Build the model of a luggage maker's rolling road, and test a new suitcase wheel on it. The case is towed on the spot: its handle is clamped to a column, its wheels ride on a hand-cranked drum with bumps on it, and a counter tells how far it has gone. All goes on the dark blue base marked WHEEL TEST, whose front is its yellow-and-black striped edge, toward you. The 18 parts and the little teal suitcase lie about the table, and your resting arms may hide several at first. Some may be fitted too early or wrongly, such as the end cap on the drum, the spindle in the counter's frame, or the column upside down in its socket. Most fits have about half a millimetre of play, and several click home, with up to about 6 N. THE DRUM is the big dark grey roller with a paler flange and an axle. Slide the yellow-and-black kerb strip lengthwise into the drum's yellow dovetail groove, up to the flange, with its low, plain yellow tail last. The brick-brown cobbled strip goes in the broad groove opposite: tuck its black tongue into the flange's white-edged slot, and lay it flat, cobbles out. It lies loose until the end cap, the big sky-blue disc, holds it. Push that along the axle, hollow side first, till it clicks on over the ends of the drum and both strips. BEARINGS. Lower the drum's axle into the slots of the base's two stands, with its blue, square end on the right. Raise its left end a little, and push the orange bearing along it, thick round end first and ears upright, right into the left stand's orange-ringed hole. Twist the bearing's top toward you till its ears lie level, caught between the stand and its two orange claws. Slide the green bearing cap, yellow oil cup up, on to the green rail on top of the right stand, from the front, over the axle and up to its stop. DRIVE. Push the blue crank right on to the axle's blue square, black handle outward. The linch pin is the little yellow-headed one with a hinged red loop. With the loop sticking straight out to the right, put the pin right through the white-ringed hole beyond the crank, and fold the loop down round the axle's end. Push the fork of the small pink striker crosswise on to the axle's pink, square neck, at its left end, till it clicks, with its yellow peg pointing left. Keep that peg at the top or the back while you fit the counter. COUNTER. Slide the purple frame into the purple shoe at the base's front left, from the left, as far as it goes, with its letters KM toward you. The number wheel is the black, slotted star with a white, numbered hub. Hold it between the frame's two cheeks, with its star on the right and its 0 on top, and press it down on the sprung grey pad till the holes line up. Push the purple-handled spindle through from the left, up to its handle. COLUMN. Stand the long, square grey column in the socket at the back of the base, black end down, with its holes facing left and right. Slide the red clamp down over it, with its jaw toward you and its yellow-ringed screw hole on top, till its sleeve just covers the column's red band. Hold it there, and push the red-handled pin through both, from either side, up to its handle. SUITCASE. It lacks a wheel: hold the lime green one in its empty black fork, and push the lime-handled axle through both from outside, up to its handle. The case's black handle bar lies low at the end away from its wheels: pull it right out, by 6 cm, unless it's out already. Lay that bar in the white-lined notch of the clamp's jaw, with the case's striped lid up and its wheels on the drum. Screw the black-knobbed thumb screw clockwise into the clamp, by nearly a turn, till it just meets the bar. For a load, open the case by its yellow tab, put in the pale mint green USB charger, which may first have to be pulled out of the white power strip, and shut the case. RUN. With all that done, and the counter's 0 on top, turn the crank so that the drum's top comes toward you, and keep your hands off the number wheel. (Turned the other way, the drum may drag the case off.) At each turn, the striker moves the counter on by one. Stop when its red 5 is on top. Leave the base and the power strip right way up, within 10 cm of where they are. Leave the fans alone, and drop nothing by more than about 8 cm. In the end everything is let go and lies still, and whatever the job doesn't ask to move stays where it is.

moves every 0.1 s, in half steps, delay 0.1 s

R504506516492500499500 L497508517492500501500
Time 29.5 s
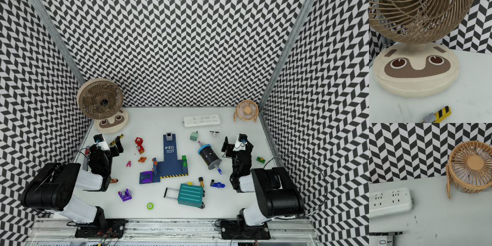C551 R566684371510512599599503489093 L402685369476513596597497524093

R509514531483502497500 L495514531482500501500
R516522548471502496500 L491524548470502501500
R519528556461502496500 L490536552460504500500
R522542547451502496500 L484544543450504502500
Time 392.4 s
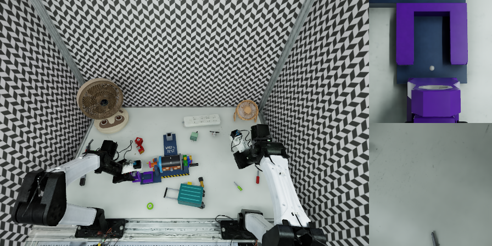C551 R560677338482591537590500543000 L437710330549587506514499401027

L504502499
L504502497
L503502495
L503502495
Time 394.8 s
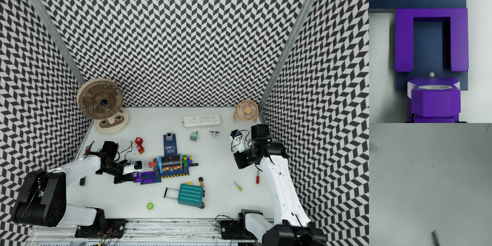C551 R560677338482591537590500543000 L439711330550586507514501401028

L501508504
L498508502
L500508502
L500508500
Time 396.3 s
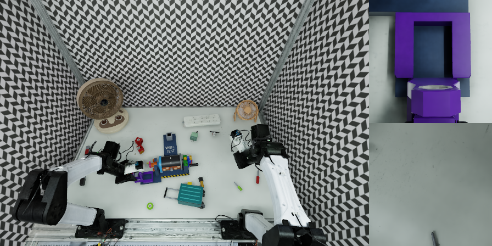C551 R560677338482591537590500543000 L440712330550586507514500401028

L510500502
L509502503
L507502503
L508502501
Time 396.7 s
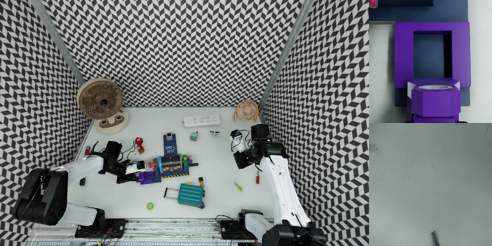C551 R560677338482591537590500543000 L442712330550586507514500401028

L504500501
hold
hold
hold
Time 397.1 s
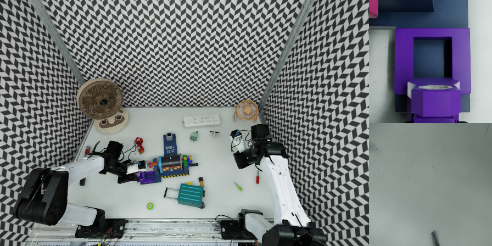C551 R560677338482591537590500543000 L443712330550586507514500401028

L504500501500502500490
L510498502
L515496504
L515496504502500498490
L517496503
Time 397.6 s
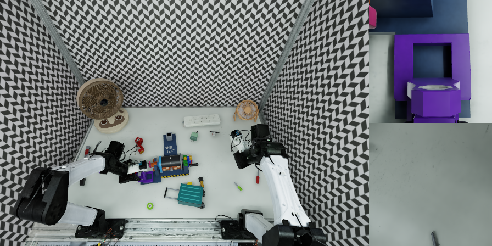C551 R560677338482591537590500543000 L444712331550586507513500401028

L517496503
L517496503
L519496503
L521496505
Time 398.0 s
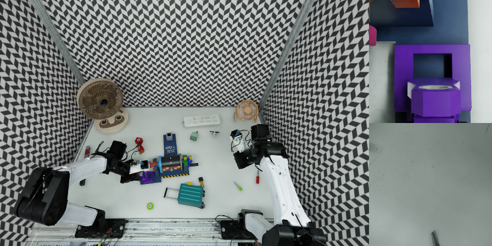C551 R560677338482591537590500543000 L446712331550586507514501401028

L519496505
L519496505
L519496505
L519496505
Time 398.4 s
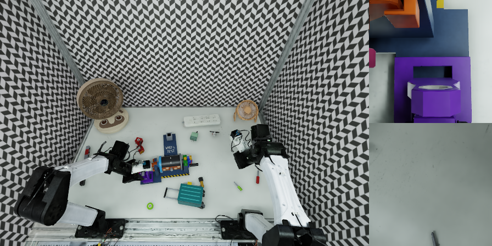C551 R560677338482591537590500543000 L448712331550586508514501401028

L517496505
L517494505502502498490
L517490507503504495490
L516488510503504493490
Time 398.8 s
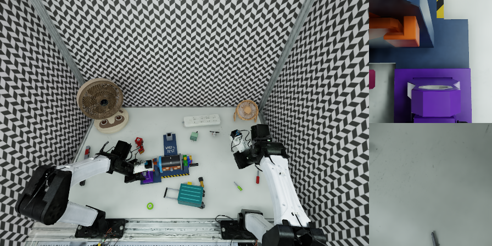C551 R560677338482591537590500543000 L450712331550586508514501401028

L520484511505504491490
L524480512506506489490
L528476514508508487490
L531474515510508486490
L535470517512510484490
L539466518511510482490
L544464520513510480490
L548460521515512477490
L548460521515512477490
L500500500500500500490
hold
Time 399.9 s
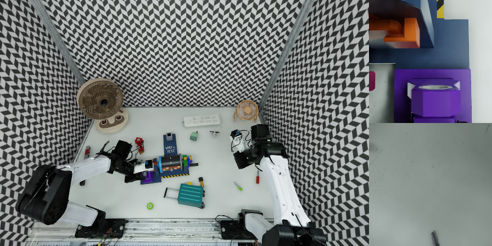C551 R560677338482591537590500543000 L450712331550586507514501401028

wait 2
R497504521504492499523 L502498500500500500514
R494508541508482501523 L502498500500500500512
R491512570516470501516 L490482500500500500509
R488510589523462503500 L476466500
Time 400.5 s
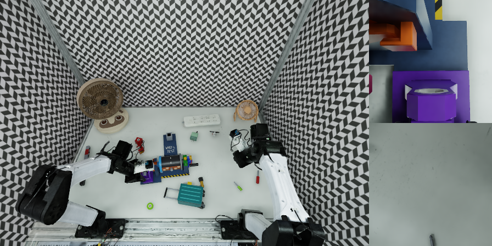C551 R559678340481591536589500546022 L450712331550586507513500401039

R489500573523468503500 L478466501
R487494573527468502500 L464446506504496497500
R487490575529466502500 L454436505504494497500
R489492575529468502500 L450434504504494497500
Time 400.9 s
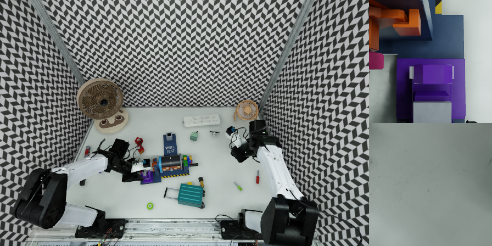C551 R558682350474589539581498559023 L447707331549587507515499401039

R490500578529466502500 L439452512503486495500
R490500580531464501500 L430476517501476494500
R489498573529466502500 L436490516499476494500
R491500574531466501500 L434496520501472492500
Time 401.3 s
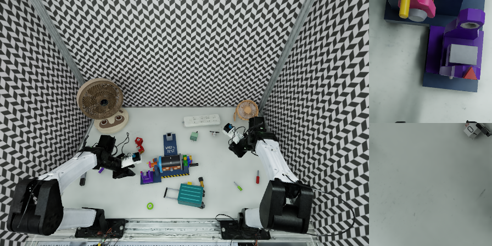C551 R558685359468585542572493569023 L437702335550586515527500404039

R489500575535462501500 L432502521503470491500
R490498566530468499500 L440504517503472491500
R492502568532466499500 L437510514503472493500
R493502570534464499500 L431514513505470491500
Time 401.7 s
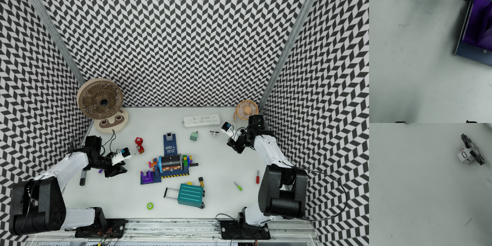C551 R557688368462581545561485578023 L426702338549584524544500410039

R493500562532470499500 L437512512505472493500
R493506562532468499500 L431512511507470493491
R491506562534466499500 L431510509509468493491
R494506556530470499500 L436508506507472493495
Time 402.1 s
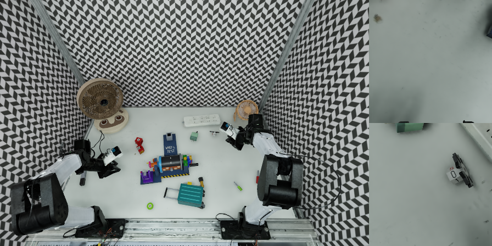C551 R557691376456575549549475583023 L415704340547582533559499419033

R496510553532470499500 L431510501507470495500
R494510554536468498500 L427510499509468495500
R496506549532470499500 L435510496507472495500
R496510549534470497500 L432510492508470497500
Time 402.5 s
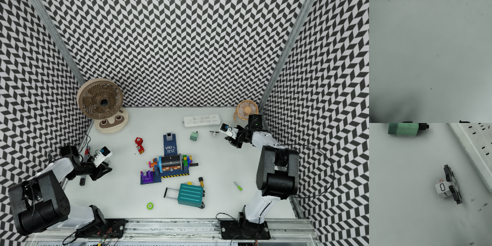C551 R557696382450570551538465586023 L403706340541580543574498432031

R495508547534472497500 L438508489510472496500
R497508545534472497500 L435508488510472496500
R497504533524480500500 L458504492508482497500
R497504531524480500500 L469502495508486499500
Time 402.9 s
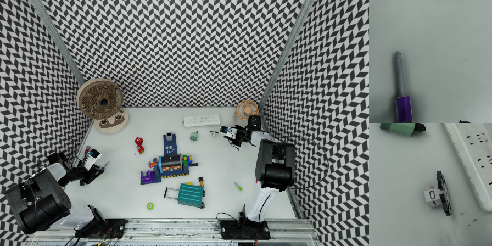C551 R557700387446565553527454585023 L393708338535578551584498446031

R496504529524480500500 L472502492506488499500
R496508529524480498500 L468502487506486499500
R498510525522482499500 L470502489506486499500
R497506521518484499500 L478502491506490499500
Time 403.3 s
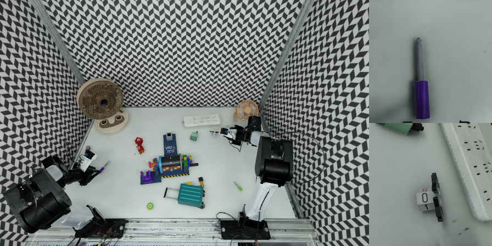C551 R557702390442561554520446582023 L388708337531577555588499452030

R499504520518486501500 L487502494504494499500
R499506520518486501500 L493500497
R499508518516486500500 L495500497
R499510518516486500500 L497500496
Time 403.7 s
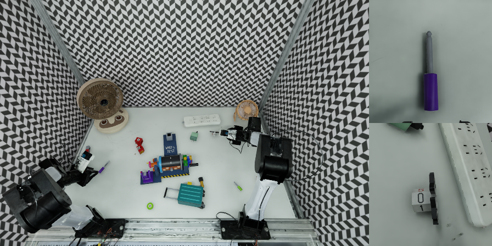C551 R557704392440558555515440579023 L386708336529577557589500455030

R498504514514488500500 L497502496
R498500510510490502500 L497502496
R497498509509492503500
R497498507505494503500
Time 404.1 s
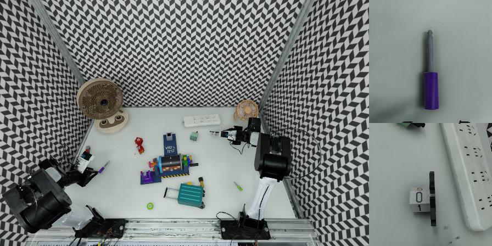C551 R557705394439556555511436576023 L386709336529576558589500455030

R497500507505496503500
R499502504
R499502504
hold
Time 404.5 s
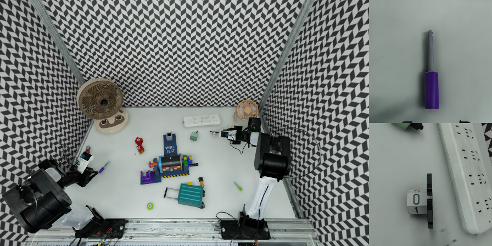C551 R557705394437555555510435575023 L386708336529576558589500455030

hold
hold
hold
hold
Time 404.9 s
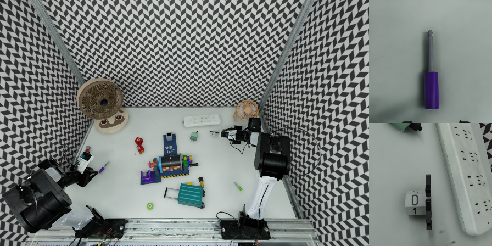C551 R556705395436554555510435575023 L386709336529576558589500455030

L506514511502500498500
L511528519
L514532524502498498500
L512526526
L505516530504496501500
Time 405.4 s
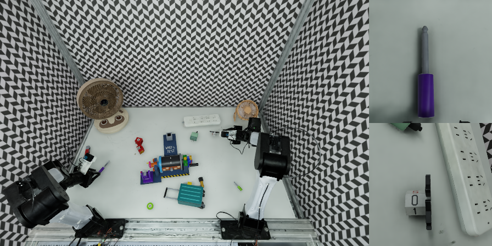C551 R556705395436554555510435575023 L388713337531576558589498455030

L500514526
L499514522
L499510518
L500510516
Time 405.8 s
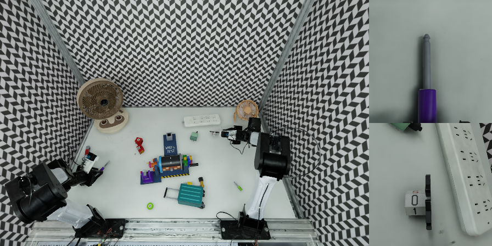C551 R556705395436554555510435575023 L389716339531575559590498456030

L500512516
L502516514
L502512512
L499506508
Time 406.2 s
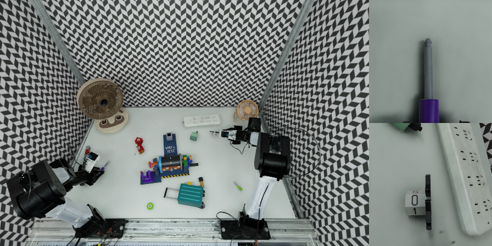C551 R556705395436554555510435575023 L389718341531574560590498456030

L497502509
L497502505
L499502504
L498502502
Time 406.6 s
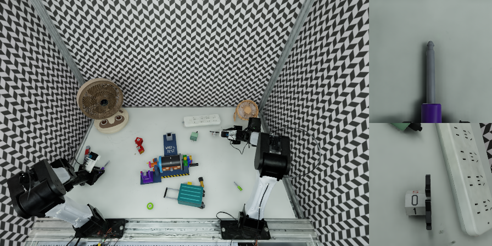C551 R556705395436554555510435575023 L389718342530574560590499456030

L498504502
L496502503
hold
hold
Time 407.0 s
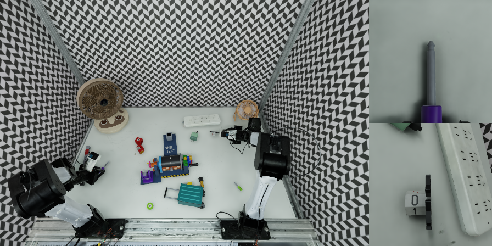C551 R556705395436554555510435575023 L389718342529575560590499457030

hold
hold
L500498500500502502470
L500498502500502502470
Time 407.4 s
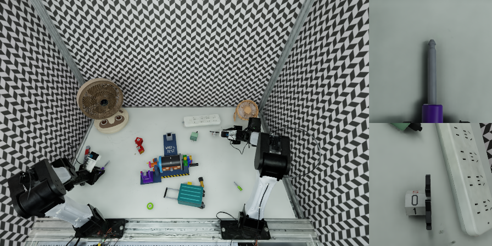C551 R556705395436554555510435575023 L389719342529575559590499457021

L500498502502502502489
L498498500502500500489
L498498500502500500489
L504476499500502500490
L508454499498504498490
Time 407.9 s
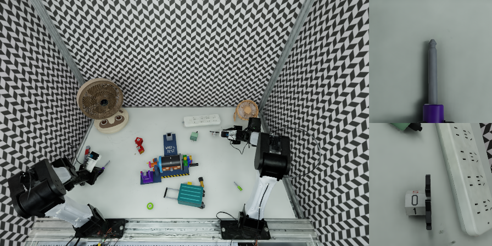C551 R556705395436554555510435575023 L389719342529575559590499457012

L526454498491518495490
L544466497487530492490
L566490484478540487490
L578506470471544484490
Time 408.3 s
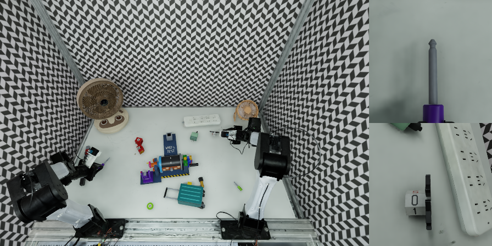C551 R556705395436554555510435575023 L391712344534576555586498449012

L579506461469546483490
L577500462471546482490
L572492458471546484490
L572488454471546482490
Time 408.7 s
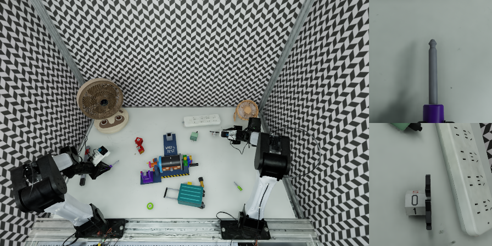C551 R556705395436554555510435575023 L402713343550579536571486431012

L571484450471548482490
L569480447469548481490
L566476443469548481490
L563470440469546481490
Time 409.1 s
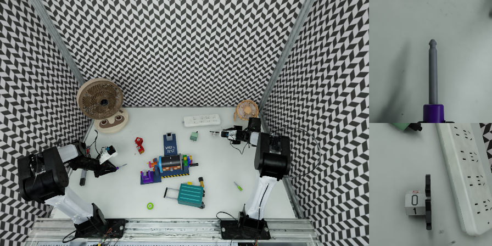C551 R557705395436554555510435575023 L412711340561578514552474418012

L559466438469544481490
L555462439469542481490
L548462442471538480490
L542460445471534482490
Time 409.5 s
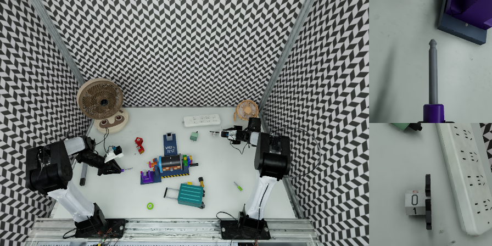C551 R557705395437554556510435575023 L420708336567574492530464412012

L539464451473526484490
L536470458478520487490
L533474463480514489490
L527476467480510491490
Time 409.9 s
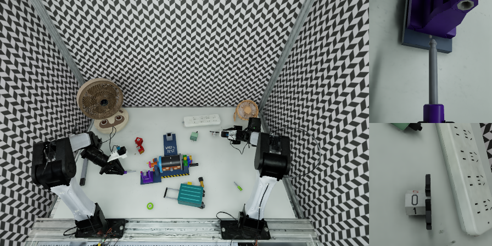C551 R557705395437554556510435575023 L425705332568570478516457411012

L527480476483506493490
L525482480485502492490
L526484482487500492490
L524484484487496494490
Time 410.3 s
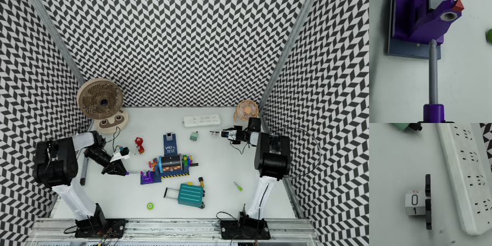C551 R557705395437554556510435575023 L428704331567569474512455411012

L520484485487496494490
L516486485487496494490
L512486486489496494490
L512486486489496494490
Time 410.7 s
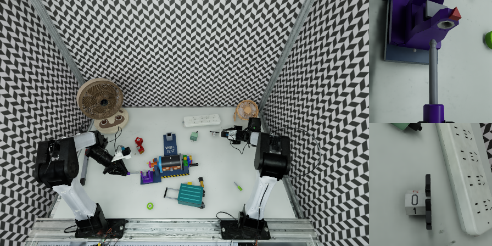C551 R557705395437554556510435575023 L430704331567569473512454412012

L510486486491496493490
L510486486491496493490
L510486486491498493490
L508488487491498495490
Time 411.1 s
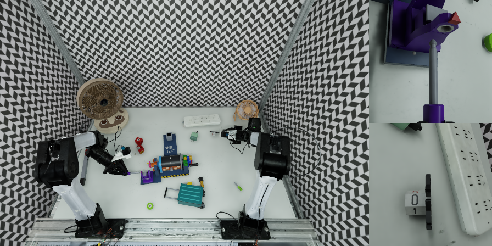C551 R557705395437554556510435575023 L430703331568568473512453412012

L504492487493498497490
L503496491
L501498494
hold
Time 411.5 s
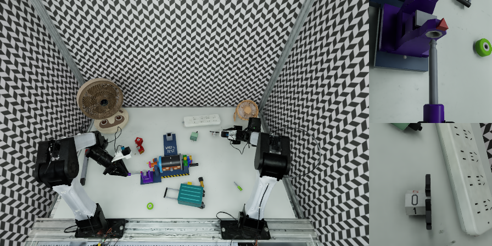C551 R557705395437554556510435575023 L431702329570565471512450414012

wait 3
L502500502498500500490
L505500503494500499490
L509500503
L511500504495500497490
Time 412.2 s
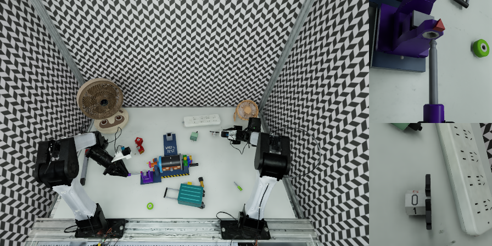C551 R557705395437554556510435575023 L431702329570565471512449415012

L507502507
L503502508
L501502508
L501502508
L501502508
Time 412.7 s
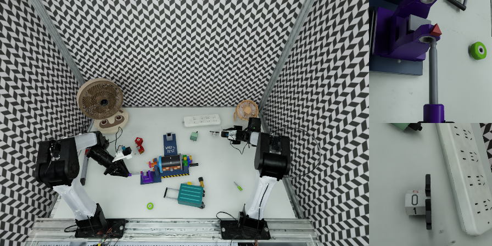C551 R557705395437554556510435575023 L432702328570564470512448415012

L503504506
L503504504
hold
hold
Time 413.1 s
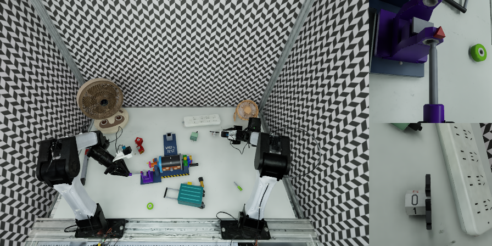C551 R557705395437554556510435575023 L433702329571563470511447416012

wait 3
L502502502502500502490
L504502501
L506502501
L504502501
hold
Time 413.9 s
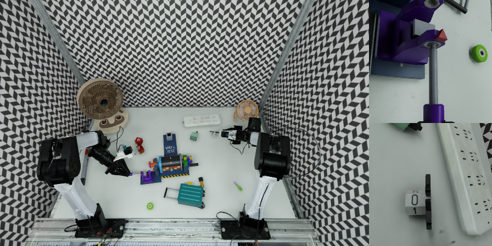C551 R557705395437554556510435575023 L433702329571564469511447416012

hold
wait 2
R485510510
R474520518498500500500
R471524525
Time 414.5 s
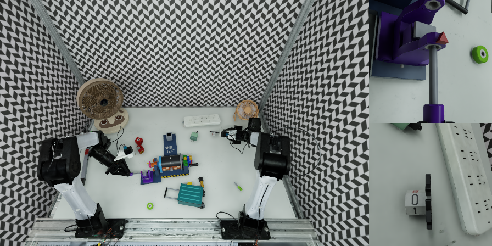C551 R557705395437554555511435576023 L434702329571564469512447416012

R470522527
R474510530
R481502533508500499500
R485500531508500499500
